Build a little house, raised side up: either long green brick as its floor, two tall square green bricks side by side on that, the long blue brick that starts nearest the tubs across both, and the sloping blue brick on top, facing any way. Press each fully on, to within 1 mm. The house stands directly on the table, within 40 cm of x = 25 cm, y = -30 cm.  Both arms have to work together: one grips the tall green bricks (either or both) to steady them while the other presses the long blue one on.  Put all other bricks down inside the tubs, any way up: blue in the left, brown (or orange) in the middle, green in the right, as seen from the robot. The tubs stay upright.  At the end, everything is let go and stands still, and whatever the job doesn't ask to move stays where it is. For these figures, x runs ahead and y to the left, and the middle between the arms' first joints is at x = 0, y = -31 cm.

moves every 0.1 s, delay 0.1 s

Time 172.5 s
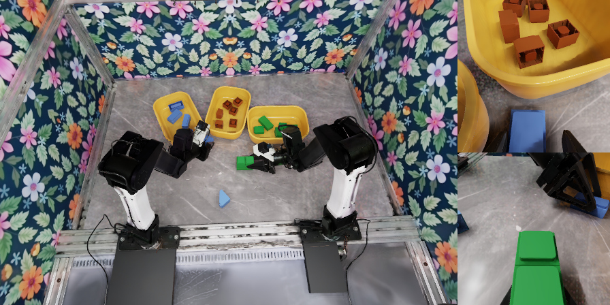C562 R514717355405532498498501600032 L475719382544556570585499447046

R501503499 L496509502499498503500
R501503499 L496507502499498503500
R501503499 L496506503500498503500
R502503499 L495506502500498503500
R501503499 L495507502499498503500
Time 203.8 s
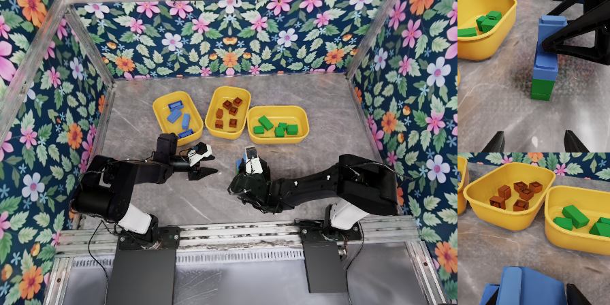C562 R516701352490538592599492514049 L485705348591539517520497402050

R494491508504504509490 L507492494505508494500
R494491506504504509490 L506491494504507495500
R494490505503503509490 L505493494503506495500
R494491505503503509490 L505494494502505495500
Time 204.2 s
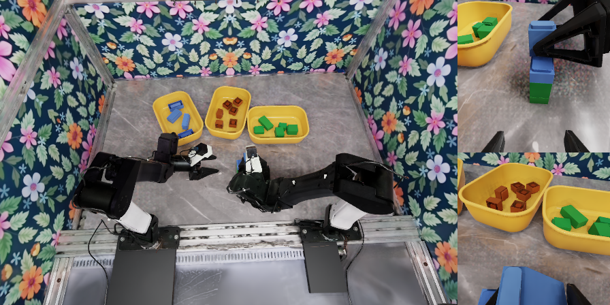C562 R516701353492537592599493512049 L486705348592537515516499401050

R494490505503503508490 L504496494501504496500
R495491505503503507490 L502498495500503498500
R496492504503502506490 L501500496
R498495502502501504490 L500502497
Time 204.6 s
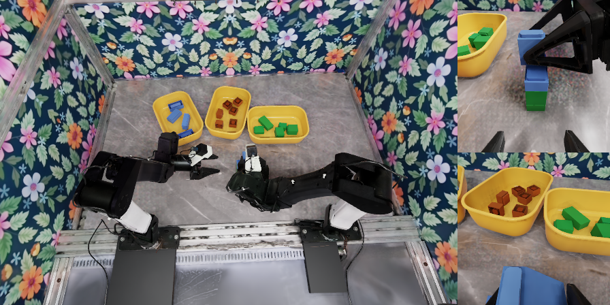C562 R515700354491536593599498510049 L487703347594533512512502401050

R500498501 L499503498
L499503499
L499503499
R501502499 L499503499
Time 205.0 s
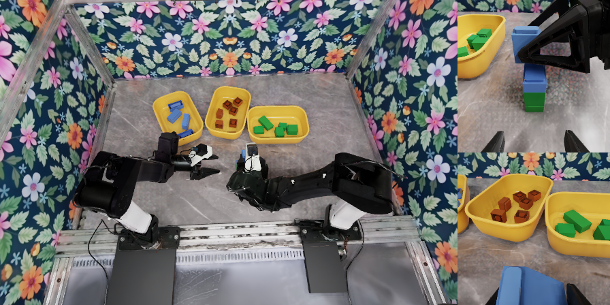C562 R514698355491534594600501509049 L487703347594532511511501401050

R501502499 L499503499
R501502499 L499503499
R501502499 L499502499
R501502499 L499502500
R501502499
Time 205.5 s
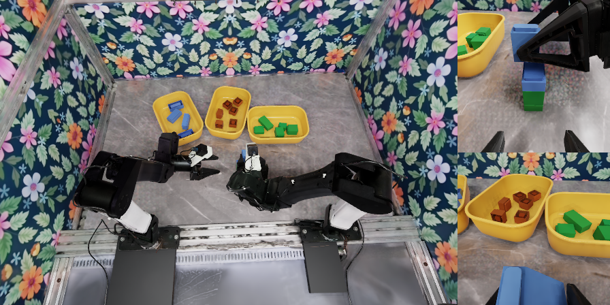C562 R514698355491534594600501509049 L487703347594533511511500401050

R501502499
R501502499
R501503498
R501505496
R501506495500499499490
R502508495
R501507494500498499490
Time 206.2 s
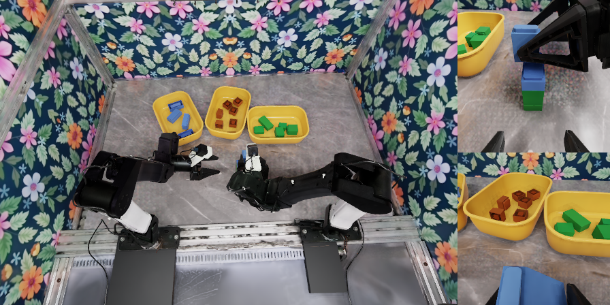C562 R515699355491534594600500509049 L487703347594533511511500401050

R498505493
R498502495
R497500497
R498500498
